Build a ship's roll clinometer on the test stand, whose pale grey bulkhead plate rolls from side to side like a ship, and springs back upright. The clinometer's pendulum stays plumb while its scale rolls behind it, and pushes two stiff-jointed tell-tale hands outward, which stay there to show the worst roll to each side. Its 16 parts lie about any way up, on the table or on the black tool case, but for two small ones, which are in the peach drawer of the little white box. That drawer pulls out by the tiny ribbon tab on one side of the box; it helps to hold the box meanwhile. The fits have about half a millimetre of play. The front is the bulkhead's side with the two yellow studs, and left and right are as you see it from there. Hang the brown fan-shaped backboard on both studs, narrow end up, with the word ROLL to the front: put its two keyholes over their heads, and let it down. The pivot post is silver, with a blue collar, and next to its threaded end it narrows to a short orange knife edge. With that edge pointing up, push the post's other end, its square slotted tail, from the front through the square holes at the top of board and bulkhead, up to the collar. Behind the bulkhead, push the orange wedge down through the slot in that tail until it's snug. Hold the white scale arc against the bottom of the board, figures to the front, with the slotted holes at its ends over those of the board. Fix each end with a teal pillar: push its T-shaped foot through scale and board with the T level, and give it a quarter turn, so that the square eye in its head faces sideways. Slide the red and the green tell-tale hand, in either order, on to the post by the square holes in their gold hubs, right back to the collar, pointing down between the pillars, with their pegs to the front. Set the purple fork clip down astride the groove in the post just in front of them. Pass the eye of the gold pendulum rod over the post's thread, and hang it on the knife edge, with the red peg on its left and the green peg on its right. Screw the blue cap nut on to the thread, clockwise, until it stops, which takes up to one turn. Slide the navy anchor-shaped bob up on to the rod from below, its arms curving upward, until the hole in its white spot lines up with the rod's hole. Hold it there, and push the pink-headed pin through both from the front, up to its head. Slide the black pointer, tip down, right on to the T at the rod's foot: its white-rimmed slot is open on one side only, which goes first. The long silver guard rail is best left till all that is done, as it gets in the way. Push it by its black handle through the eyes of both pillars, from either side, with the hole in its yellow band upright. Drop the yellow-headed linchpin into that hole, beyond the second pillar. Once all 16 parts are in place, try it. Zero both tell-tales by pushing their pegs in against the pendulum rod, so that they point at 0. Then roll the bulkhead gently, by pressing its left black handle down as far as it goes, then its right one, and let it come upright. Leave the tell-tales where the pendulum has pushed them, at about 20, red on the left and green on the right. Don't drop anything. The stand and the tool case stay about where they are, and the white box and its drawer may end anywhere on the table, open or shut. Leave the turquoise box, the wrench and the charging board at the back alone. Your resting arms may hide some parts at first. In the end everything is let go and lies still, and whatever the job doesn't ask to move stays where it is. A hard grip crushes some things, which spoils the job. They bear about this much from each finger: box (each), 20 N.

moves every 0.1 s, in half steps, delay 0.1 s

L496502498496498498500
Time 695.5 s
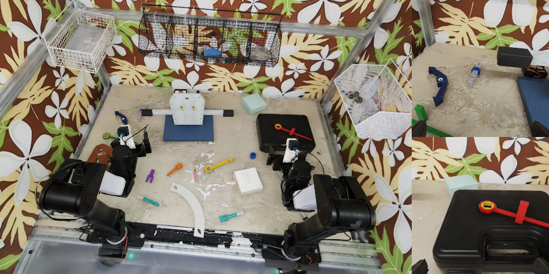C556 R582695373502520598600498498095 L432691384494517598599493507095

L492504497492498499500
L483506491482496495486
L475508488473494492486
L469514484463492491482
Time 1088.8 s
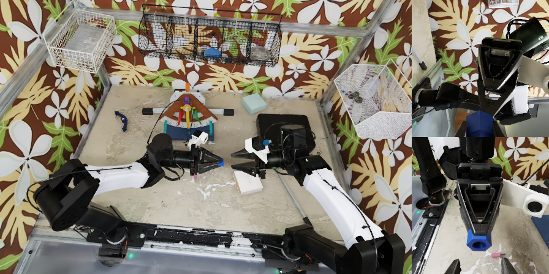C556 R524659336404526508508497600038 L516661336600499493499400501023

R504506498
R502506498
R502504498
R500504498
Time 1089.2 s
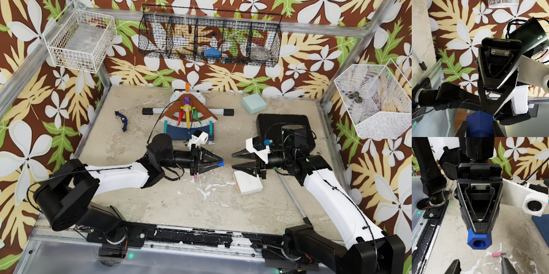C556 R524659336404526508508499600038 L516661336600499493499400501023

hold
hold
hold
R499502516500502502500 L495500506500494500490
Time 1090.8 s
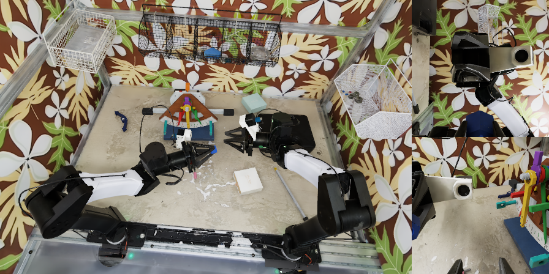C556 R519669367403514519520509597034 L509662349593494535492400505023

R473488582517512515500 L474500524493470493490
R468500597513514515500 L470502527491466493490
R476502576511512511500 L474504520494474495490
R476500574511514513500 L470504525493472493490
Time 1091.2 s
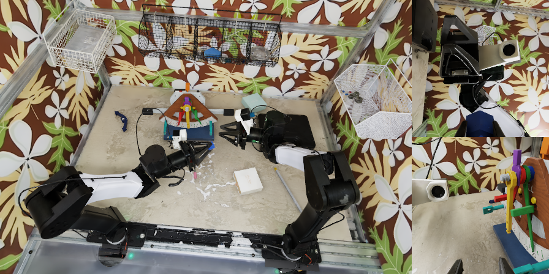C556 R516672377403509522523510597034 L507661353588493548489401506023

R472498578513514515500 L468504529493468493490
R469506591511514517500 L468506529491466493490
R472512580507514515500 L465508537489458491490
R477504568509512513500 L459510543487452491490
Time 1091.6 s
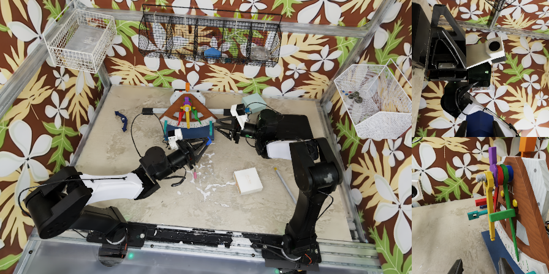C556 R512676388403503526526511596034 L504661358579491560485401506023

R486490545511510511500 L454512552487446489490
R488484531511508507500 L452514556485444489490
R493488519508508505500 L451512558487442489490
R493492517508508503500 L451502558489440487490
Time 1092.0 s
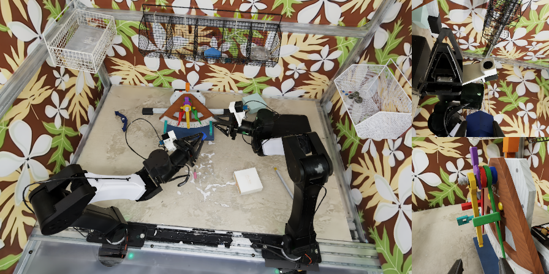C556 R511676391404499527527511596034 L499663365561494579480402507023

R493494517508508503500 L452494556491440485490
R493496517506506502500 L450496556491440485490
R493500515504506502500 L450500554489440487490
R497502510 L448504552489442487490
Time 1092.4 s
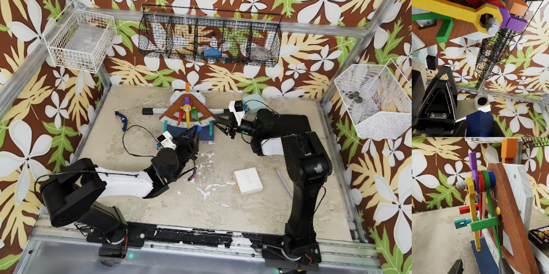C556 R511675393404498529529508595034 L494662373536494593473404504023

R498502506 L448506550487444489490
L452514546487448491490
L459518535488458495490
L466524531488468499490
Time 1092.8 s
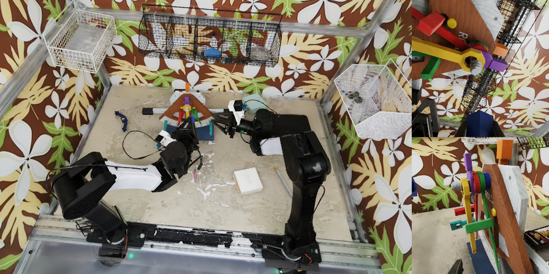C556 R511675394405497531530508595034 L489660380511495599465406499024

L472524528490476501490
L478520528492482503490
L480520526492486503490
L486520519492490503490
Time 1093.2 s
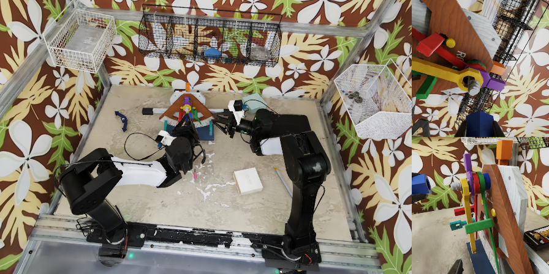C556 R511675394405497531530508595034 L487661384501496600464407497024

L489518519492494505490
L492518521492496505490
L492518523494496504490
L495518518494498504490
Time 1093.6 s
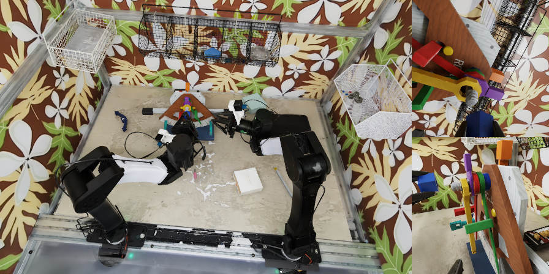C556 R511675394405497531530508595034 L485661386498497600463407496024

L499520512494500504490
L498516506494502504490
L498514506494502504490
L498514506494502504490
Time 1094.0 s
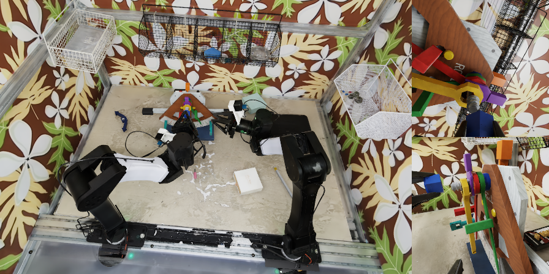C556 R511675394405497531530508595034 L485662387498498600464407497024

L498514504494502504490
L500510504
L502508502
hold
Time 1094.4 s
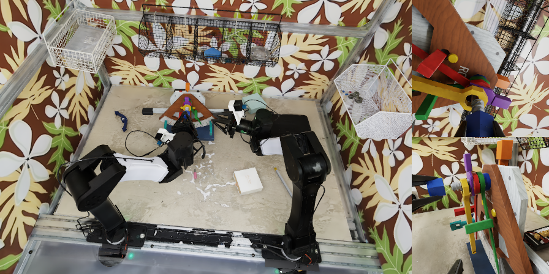C556 R511675394405497531530508595034 L485663388498500600466406499024

hold
hold
hold
hold
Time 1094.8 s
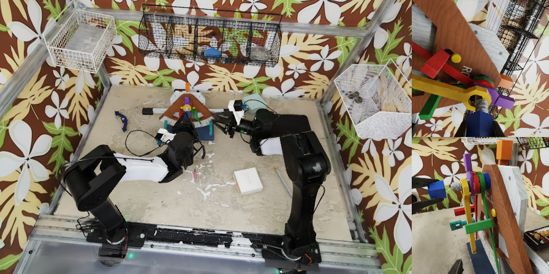C556 R511675394405497531530508595034 L485664388499500600466406500024

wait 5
L498498502
L498498506
L499498510
L501498510
L503502508
L504508504
